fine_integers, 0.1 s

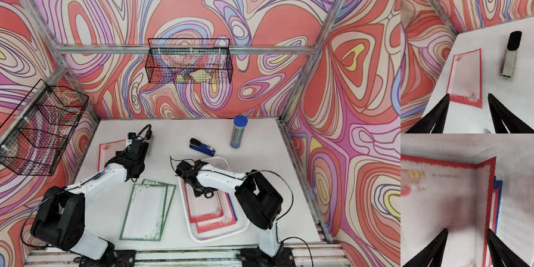R 274 -89 39, 27 -28 -92, 18 -93 33, 68. L 394 287 132, 64 52 -56, 30 -85 -44, 66. Camera -99 -41 883, 64 -1 -77, -1 -100 0
27395,-8925,3873,27887,3251,3492,6799,39404,28722,13212,-23779,-1479,-10258,6635

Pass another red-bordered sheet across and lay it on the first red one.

26451,-10106,3277,27420,3297,2842,5809,39421,28739,13213,-23780,-1476,-10252,6732
